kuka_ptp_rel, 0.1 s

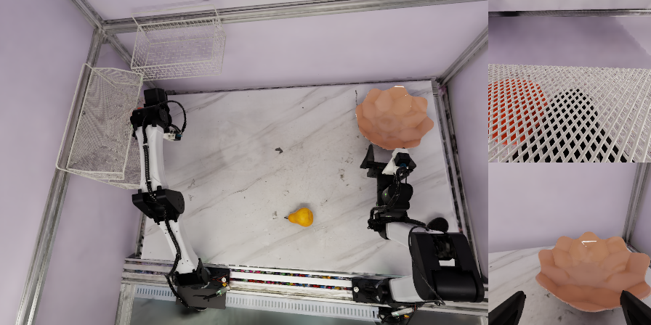R joints 2 103 27 71 8 5, 435 -309 123, 99 -11 -10, -11 -99 -6, 93. L joints 10 141 146 -78 -47 111, 489 521 182, 6 76 -65, -100 6 -2, 47. Camera 146 -1 977, 27 17 -95, 5 -99 -16

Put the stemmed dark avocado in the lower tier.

L: PTP_REL {A1 -0.04, A2 0.13, A3 0.24, A4 -0.12, A5 -0.01, A6 -0.05}
L: GRIP(2.0)
